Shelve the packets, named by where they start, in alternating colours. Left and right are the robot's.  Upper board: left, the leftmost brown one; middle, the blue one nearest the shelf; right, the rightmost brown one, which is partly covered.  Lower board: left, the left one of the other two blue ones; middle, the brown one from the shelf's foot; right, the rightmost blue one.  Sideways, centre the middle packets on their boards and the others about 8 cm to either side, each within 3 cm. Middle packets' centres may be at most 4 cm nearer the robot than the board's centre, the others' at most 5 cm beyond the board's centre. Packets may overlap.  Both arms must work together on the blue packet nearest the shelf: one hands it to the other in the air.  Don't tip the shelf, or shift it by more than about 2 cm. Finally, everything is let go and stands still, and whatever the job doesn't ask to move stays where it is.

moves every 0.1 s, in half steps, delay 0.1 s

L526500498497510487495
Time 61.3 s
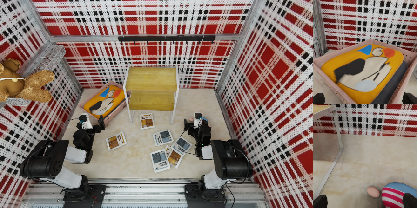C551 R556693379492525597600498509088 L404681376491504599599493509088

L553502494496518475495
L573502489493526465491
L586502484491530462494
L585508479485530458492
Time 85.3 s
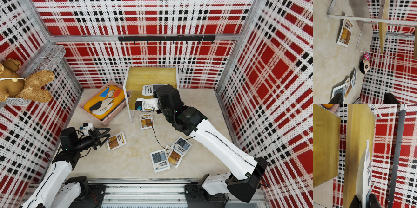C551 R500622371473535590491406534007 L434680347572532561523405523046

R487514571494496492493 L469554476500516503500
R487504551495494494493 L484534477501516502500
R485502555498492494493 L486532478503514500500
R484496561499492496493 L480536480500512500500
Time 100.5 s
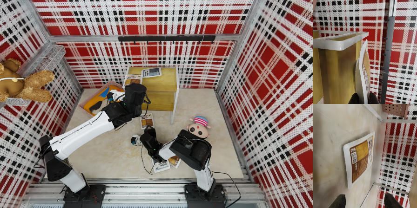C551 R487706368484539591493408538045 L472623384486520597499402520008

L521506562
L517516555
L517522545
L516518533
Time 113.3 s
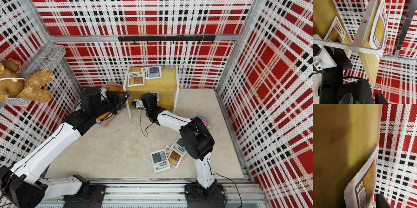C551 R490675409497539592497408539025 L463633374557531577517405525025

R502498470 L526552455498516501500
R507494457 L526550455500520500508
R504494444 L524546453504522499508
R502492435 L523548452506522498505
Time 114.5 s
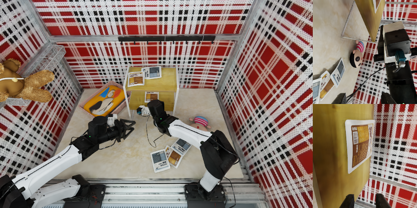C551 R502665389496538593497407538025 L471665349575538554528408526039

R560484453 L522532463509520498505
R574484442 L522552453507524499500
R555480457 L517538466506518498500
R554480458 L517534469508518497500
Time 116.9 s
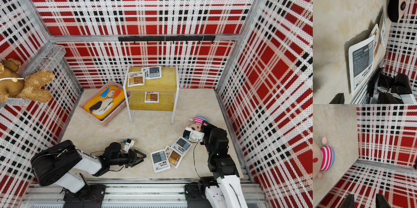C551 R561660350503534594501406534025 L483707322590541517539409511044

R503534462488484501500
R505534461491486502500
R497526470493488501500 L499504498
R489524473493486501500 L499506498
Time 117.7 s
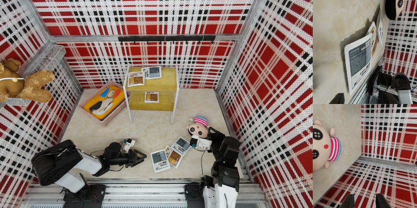C551 R567663342501535594499406535025 L484706321590539516538408509044

R496520478495492504500
R491520479495490504500
R486518483495490504500
R483514488495490504500
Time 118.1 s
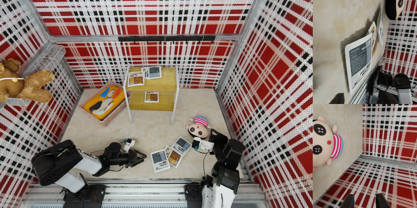C551 R569664340501536593499407536025 L483706321590539516538408509044

R483514491495492504500
R485512491495494504500
R488512491495496504500
R488512491495496504500
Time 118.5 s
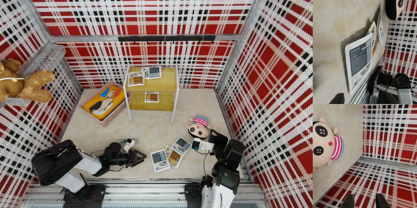C551 R569665340499536593498407536025 L483706321590539516538408509044

R491510492
R494508495
R496506498
R499504498
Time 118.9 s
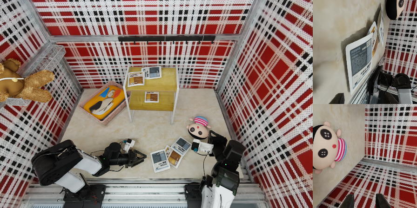C551 R567666339497538593499407538025 L483706321590540516539408509044

hold
hold
hold
hold
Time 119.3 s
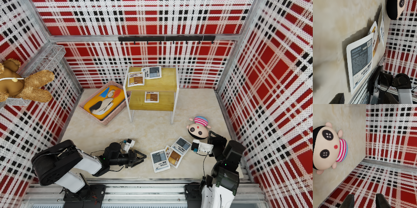C551 R567666339497538592499408538025 L483707321590540516539408509044

L510508503
L516518505
L523526507
L530522512505498496500
L538510519508498491500
L541504524510496490500
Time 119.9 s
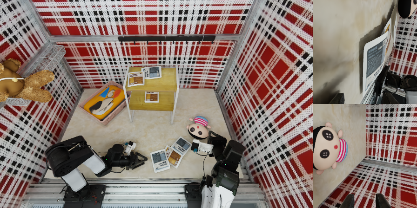C551 R567666339497538592499407538025 L485714320589544514543410511044

L540502522507496489500
L536510517505496494500
L535512516502494496500
L534514514
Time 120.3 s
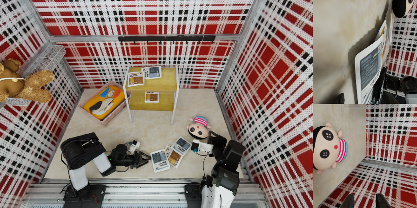C551 R567666339497538592499407538025 L490714322591539514538408507044

L537514512498494497500
L541512514498494494500
L544508514499496488500
L544506514499496488500
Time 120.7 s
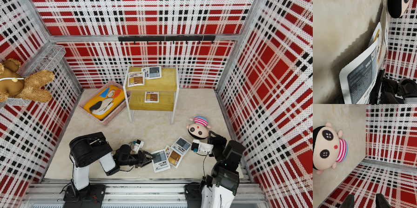C551 R567666339497538592499407538025 L498714324593534515534406505044

L530506509498494491475
L518506506496494495475
L506506505496496498468
L502506506497496500481
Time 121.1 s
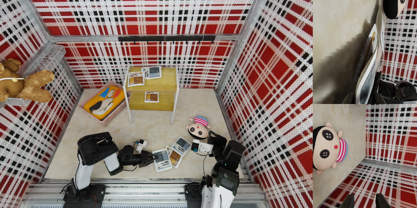C551 R567666339497538592499407538025 L501714324594531516531405505014

L504502505497496500492
L501500504497496500492
L501488504497496500492
L500478503
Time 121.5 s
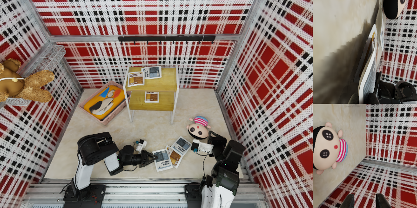C551 R567666339497538592499407538025 L501714324594532516531405506008

L497458502
L494444502
L495460504
L495486504
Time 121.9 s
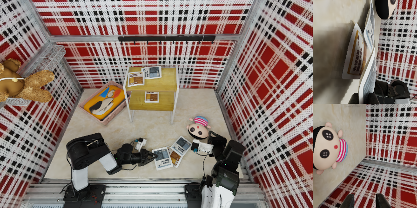C551 R567666339497538592499407538025 L500706324594529517529404505008

L496514501494498505492
L496516501494498505492
L498510501
L500508503
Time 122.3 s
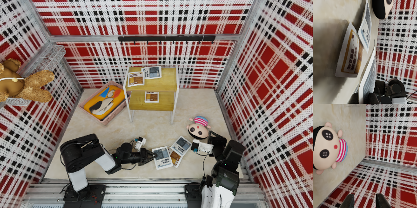C551 R567666339497538593499407538025 L500705324594531516530405505008

L500508503
L500506503
L501506502
hold
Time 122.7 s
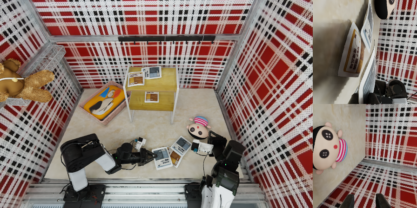C551 R567666339497538593499407538025 L500706324594531516531405507008

hold
L501496502
L501494502
L501494502
L501494502
L501494502
L501494502
L494472505502484499493
L485448509503470498493
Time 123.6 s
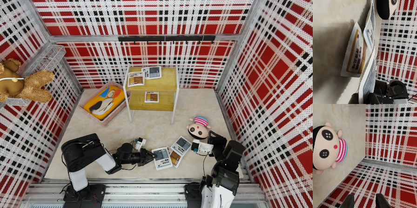C551 R567666339497538593499407538025 L500707324593532517531405508008

L472432519503456498493
L465430527500450497493
L455450540495444504493
L449468545491442507493
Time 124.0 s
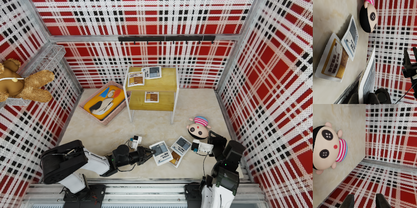C551 R567666339497538593499407538025 L498693326590525535524403509008

L444478549490442510493
L444480551492442509493
L446476555493442508493
L449466558495442506493
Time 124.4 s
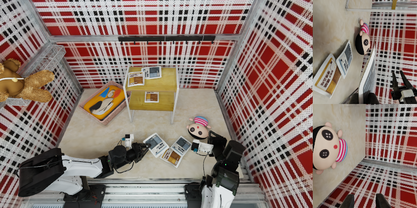C551 R567666339497538593499407538025 L490686334576527559521404517008

L450460559496442505493
L448462561496442505493
L447466559496444505493
L447468559496444505493
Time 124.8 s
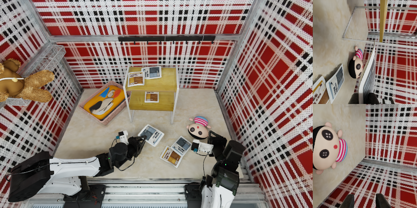C551 R567666339497538593499407538025 L485679342560527576515404522008

L445466560498444504493
L445462563500442503493
L448466566498442504493
L448474571498440507493
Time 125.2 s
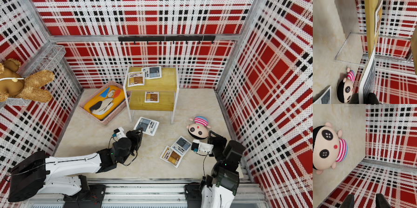C551 R567666339497538593499407538025 L480672350539526588508403524008

L454482571496440508493
L458484570496442508493
L466494577496458508493
L470502585496472508493
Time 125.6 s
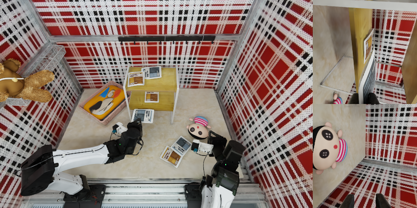C551 R567666339497538593499407538025 L476667362515526596501403526008

L474512561496486508493
L487512561496494508493
L502504567498502507493
L507498558
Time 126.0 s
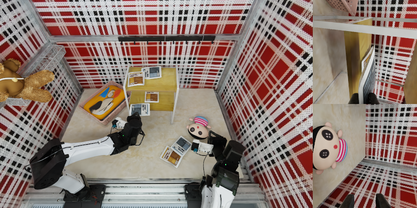C551 R567666339497538593499407538025 L472668373504527596500404527008

L508496565
L510496568
L510494558
L505498562
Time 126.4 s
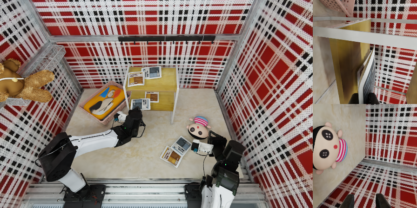C551 R567666339497538593499407538025 L472669385503528596500404528008

L507500558
L509498557
L501504550
L495506539
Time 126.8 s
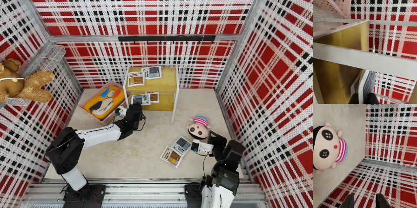C551 R567666339497538593499407538025 L472669393504528596500404528008

L497504528
L494506525
L494504522
L493504523
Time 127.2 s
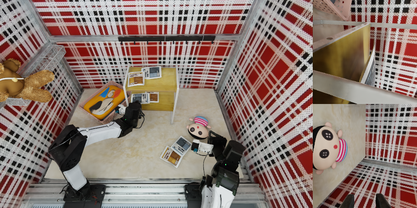C551 R567666339497538593499407538025 L470671396504528596501404528008

L494504518
L499508511501502502514
L503512508501502502506
L502520506500502503516
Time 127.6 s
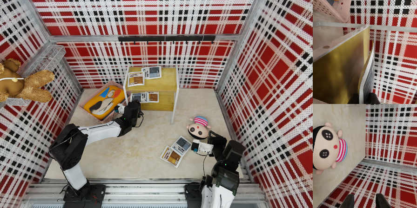C551 R567666339497538593499407538025 L469671398505527596500404527013

L501528504498502504509
L500526503498502504507
L498522501496502505500
L497520500496502505500
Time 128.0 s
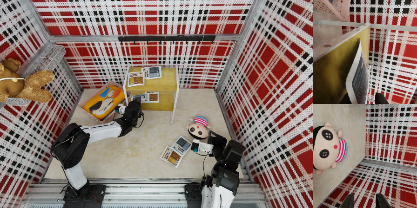C551 R567666339497538593499407538025 L470672398505526596499404526025

L497518500496502505500
L496518501496502505500
L496518501496502505500
L496516501496500505500
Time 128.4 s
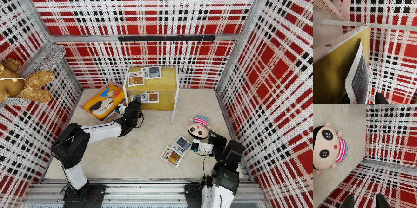C551 R567666339497538593499407538025 L470673398505526596499404527025

L498512501
L500506500
hold
hold
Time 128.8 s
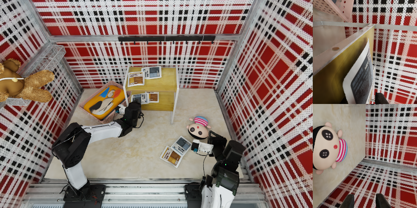C551 R567666339497538593499407538025 L470674398505528596501404528025

hold
L499498498486500501505
L499496498471500502505
L499492493458500502506
L495494481453500501500
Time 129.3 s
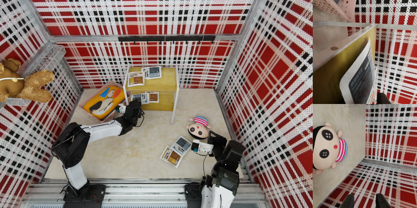C551 R567666339497538593499407538025 L470674399505534594502406533030

L492496448463500501500
L487496419474500500500
L499478407488514497500
L517464408495530496500
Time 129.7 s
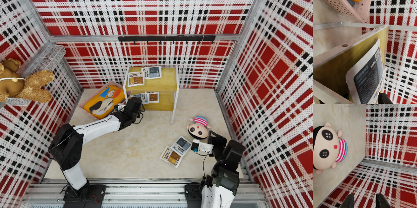C551 R567666339497538593499407538025 L469674392505549587505413549033

L540462421499540496505
L554462430503548498505
L568476432503552498500
L576482435505556496500
